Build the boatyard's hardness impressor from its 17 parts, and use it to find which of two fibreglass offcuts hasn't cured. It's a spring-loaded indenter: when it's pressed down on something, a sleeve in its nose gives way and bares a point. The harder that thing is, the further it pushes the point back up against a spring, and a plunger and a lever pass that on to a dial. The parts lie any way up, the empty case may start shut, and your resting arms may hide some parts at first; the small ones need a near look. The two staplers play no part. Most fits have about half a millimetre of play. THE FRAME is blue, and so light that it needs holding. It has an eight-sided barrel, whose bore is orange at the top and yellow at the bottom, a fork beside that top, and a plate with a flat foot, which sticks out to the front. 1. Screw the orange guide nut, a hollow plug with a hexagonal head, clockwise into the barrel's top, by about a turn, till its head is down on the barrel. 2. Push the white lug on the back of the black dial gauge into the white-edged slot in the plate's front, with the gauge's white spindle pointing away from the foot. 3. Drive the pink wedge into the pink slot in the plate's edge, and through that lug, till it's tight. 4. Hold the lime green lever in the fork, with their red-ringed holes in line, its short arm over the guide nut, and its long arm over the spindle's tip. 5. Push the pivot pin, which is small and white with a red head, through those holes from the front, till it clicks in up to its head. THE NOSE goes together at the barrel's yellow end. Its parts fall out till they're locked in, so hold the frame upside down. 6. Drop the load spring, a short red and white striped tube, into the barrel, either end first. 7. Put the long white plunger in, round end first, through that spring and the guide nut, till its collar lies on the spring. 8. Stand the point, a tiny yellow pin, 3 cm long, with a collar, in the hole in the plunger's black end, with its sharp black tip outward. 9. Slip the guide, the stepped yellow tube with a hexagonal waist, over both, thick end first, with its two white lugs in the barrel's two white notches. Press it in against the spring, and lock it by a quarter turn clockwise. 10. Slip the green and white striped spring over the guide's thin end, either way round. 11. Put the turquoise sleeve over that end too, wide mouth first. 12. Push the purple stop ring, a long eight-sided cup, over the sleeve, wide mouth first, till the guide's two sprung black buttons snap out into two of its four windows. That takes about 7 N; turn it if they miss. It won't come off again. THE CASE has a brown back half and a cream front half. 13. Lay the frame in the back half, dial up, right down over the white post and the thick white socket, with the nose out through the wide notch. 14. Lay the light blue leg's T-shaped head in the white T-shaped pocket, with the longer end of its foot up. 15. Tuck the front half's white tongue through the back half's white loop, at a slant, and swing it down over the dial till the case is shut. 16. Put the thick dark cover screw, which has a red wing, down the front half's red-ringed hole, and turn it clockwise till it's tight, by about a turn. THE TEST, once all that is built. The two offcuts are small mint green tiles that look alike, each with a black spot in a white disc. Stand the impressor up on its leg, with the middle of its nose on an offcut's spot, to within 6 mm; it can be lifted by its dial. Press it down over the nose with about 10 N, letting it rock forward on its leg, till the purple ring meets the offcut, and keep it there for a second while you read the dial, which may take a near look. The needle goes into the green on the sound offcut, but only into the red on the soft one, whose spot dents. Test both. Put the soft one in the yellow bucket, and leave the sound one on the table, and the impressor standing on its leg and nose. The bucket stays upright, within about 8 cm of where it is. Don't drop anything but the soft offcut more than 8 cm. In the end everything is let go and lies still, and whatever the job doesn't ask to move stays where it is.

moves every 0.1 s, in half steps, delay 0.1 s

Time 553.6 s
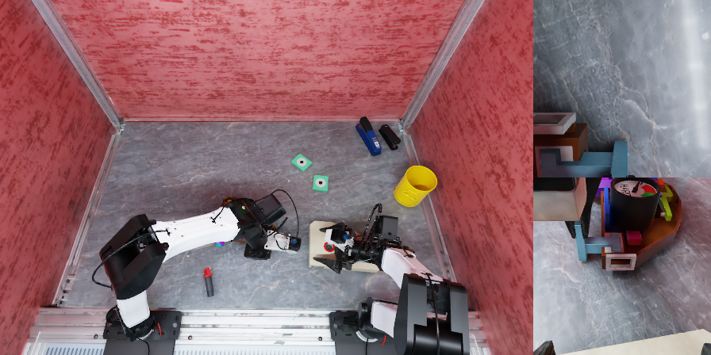C560 R540716320413540529528490596080 L505724316528596496482501402010

L500496500
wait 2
L500502500
L499506502
L497508505
L495510505500498500491
L497512503
L497514503
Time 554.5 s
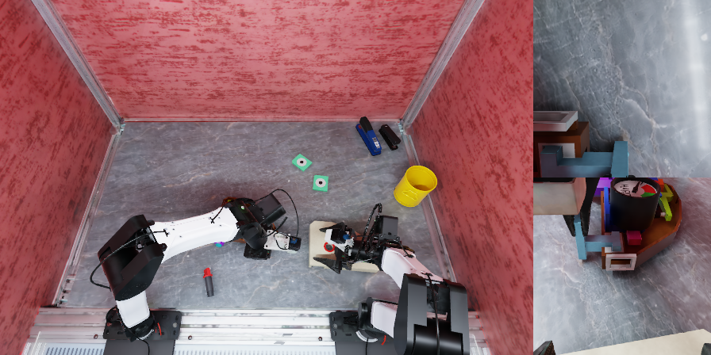C560 R540716320413540529528490596080 L505724316528596496483501402010

L497512503
L497510503
L497510503
L497508503
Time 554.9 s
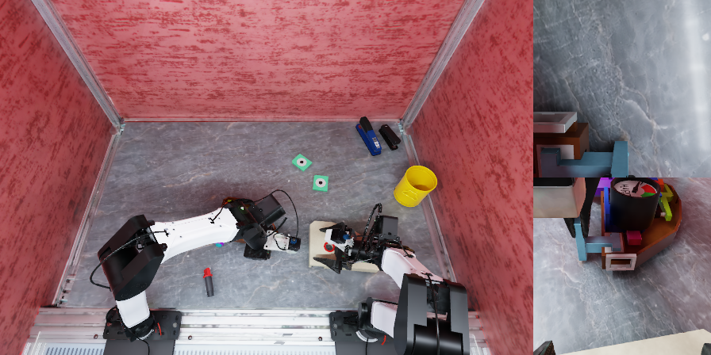C560 R540716320413540529528490596080 L505724316528596497483502402010

L497508503
L497508503
L497506503
L497506503
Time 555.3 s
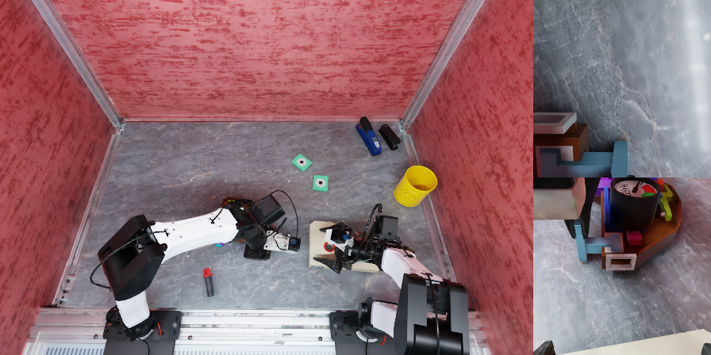C560 R540716320413540529528490596080 L505725316529596497483502402010

L499506502
L499506502
L498506501
L498504501
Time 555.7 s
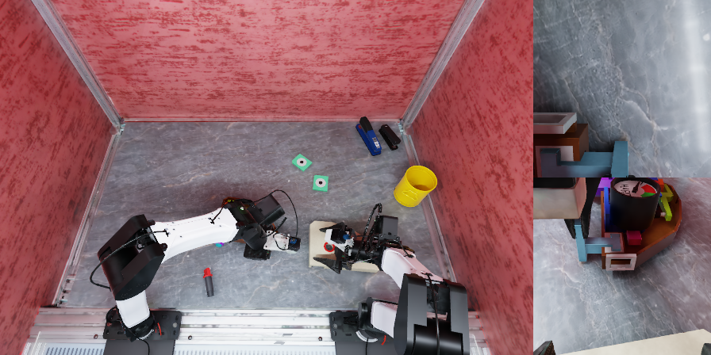C560 R540716320413540529528490596080 L505725316529596496483501401010

L498504501
L498504501
L498504501
L498504501
L498504501
L498504501
L498504501
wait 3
R500502500 L500500500500500500514
L500500500500500500514
L496488501500500500511
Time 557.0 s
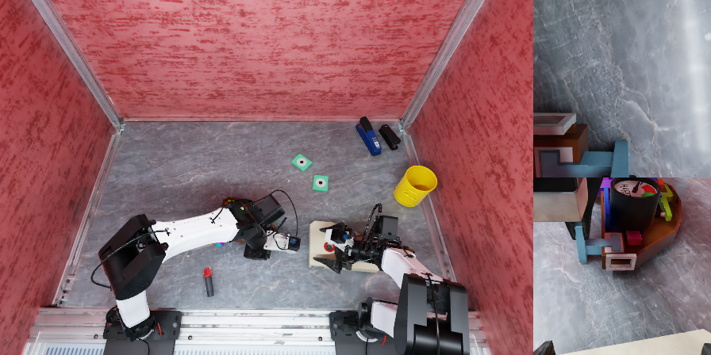C560 R540716320413540529528490596080 L504725317528596497484502401017

L498470492
R528492504498514501500 L500442494498504494500
R555482511500528500500 L506412498499502490500
R553480510500526500500 L515408502502504487500
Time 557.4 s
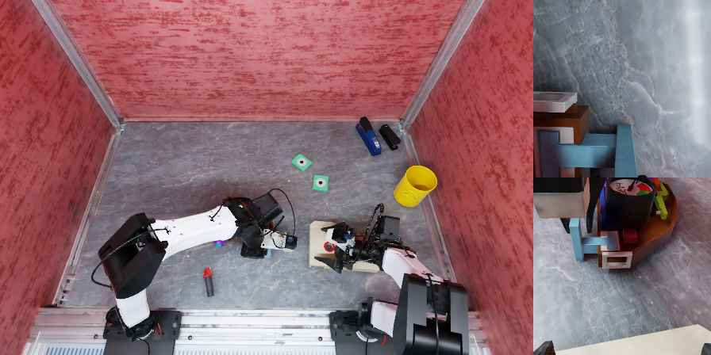C560 R543716321415540534532490594080 L501725318524597496486500401022

R545480506500522500500 L548410507504502476500
R543482506498520501500 L573424508501502468500
R550482509498524501500 L591432512498500465500
R555482509500526500500 L603446512495498462500
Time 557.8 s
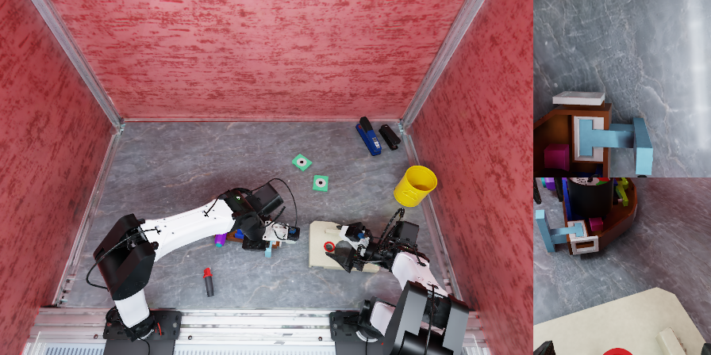C560 R552714322421541547547490588080 L505716321530595499487503401022

R555484509501526502500 L610460514493498462500
R552486508501524502500 L607468511491498463500
R552488508501524502500 L612466514493498460500
R555488509501526502500 L619462516494498456500
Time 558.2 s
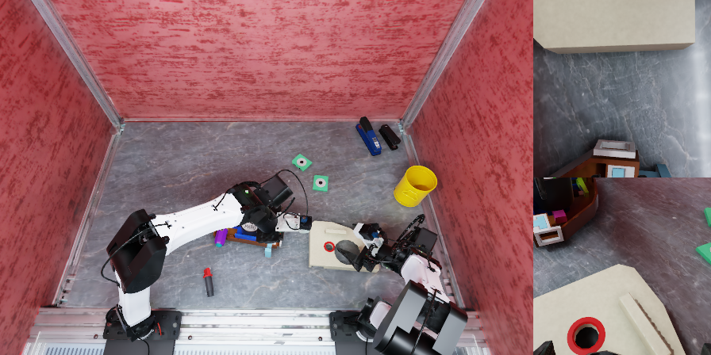C560 R562713324430541559561490579080 L516714326541591499491503400022

R552490508501526502500 L617460516494500456500
R555492509501526502500 L621466515494502456506
R555492509501526502500 L618470512494504456506
R555492511501524502500 L613472509494504458500
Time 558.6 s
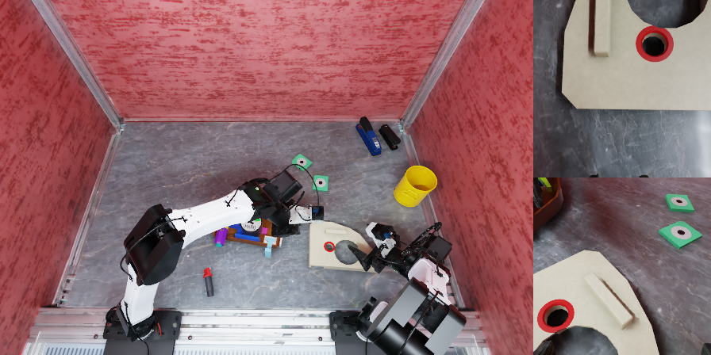C560 R571712325440541569572489568080 L529715331553585499495502400026

R540492509501518502500 L592468501496506464500
R534492511501514502500 L584468495497506468500
R532492510501514502500 L578468490498508471500
R534492509500514500500 L575472487499508473500
